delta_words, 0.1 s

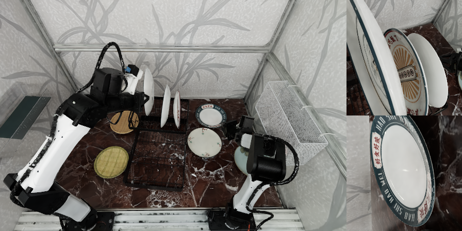R 297 807 577, -30 58 76, 20 82 -54, 28. L -97 461 456, 54 52 66, 84 -26 -48, 5. Camera 887, 1 78 63, 100 -1 0

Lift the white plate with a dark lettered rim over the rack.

R right 3 down 6 near 1 tipnear 1 cw 1 tipright 1 open 1 L right 7 up 7 away 2 tipaway 1 cw 2 tipright 2 close 5
